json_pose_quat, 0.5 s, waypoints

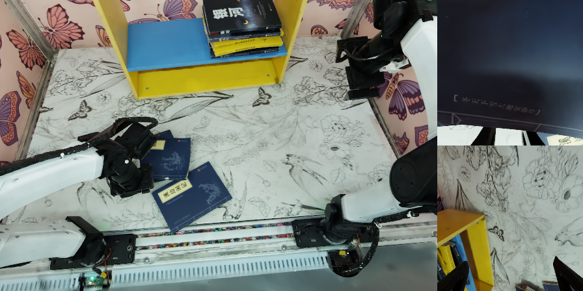R 312 -339 230, 36 2 -93, -93 -6 -36, 94. L 151 194 18, 6 -2 -100, 13 -99 3, 29. Camera -115 2 710, 49 -4 -87, -8 -100 0
{"right": {"position": [0.312, -0.339, 0.230], "rotation": [0.130, -0.717, 0.673, -0.127], "gripper": 0.094}, "left": {"position": [0.151, 0.194, 0.018], "rotation": [0.013, 0.997, 0.067, 0.029], "gripper": 0.029}}

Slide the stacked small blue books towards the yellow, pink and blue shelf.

{"right": {"rotation": [0.130, -0.716, 0.674, -0.127]}, "left": {"position": [0.142, 0.202, 0.015], "rotation": [-0.003, 0.997, 0.071, 0.011], "gripper": 0.028}}
